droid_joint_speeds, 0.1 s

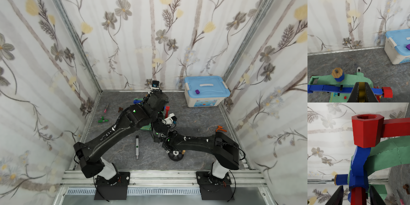R joints 66 100 63 39 61 90, 316 47 282, 100 8 1, 1 4 -100, 38. L joints -53 87 100 -45 -40 -22, 323 47 390, 91 -14 -40, -16 -99 0, 10. Camera -126 60 897, 63 0 -78, 0 -100 0

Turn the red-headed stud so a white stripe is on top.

[-0.01, -0.01, -0.01, 0.00, -0.01, 0.00, 0.60, 0.00, 0.00, 0.00, 0.00, 0.00, 0.00, 1.00]
